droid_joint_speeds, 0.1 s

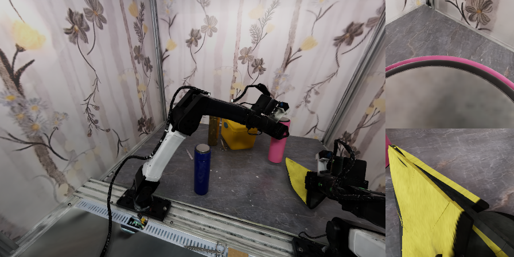R joints -2 37 7 -4 -1 0, 253 -309 81, 83 0 -56, -1 -100 -1, 9. L joints -50 125 105 -8 5 -4, 396 -194 200, 51 -73 -46, -80 -60 8, 63. Camera -283 25 536, 84 25 -48, 29 -96 0

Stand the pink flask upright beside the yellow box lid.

[-0.07, 0.24, -0.04, 0.23, 0.01, -0.01, 1.00, 0.00, -0.03, -0.08, 0.14, 0.08, -0.04, 0.79]
